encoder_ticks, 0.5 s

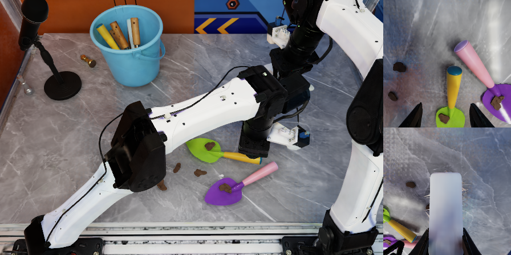R joints 9 114 106 -74 -1 -10, 406 -240 160, 14 4 -99, 32 -95 1, 32. L joints -63 145 142 -78 -1 41, 245 -156 86, 10 -11 -99, -96 23 -12, 57. Camera -116 4 720, 55 -1 -84, -1 -100 0
2149,3346,3256,1204,2034,1933,32,1336,3698,3661,1161,2037,2518,57

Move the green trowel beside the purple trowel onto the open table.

2149,3346,3256,1204,2034,1933,0,1335,3698,3647,1151,2052,2525,58
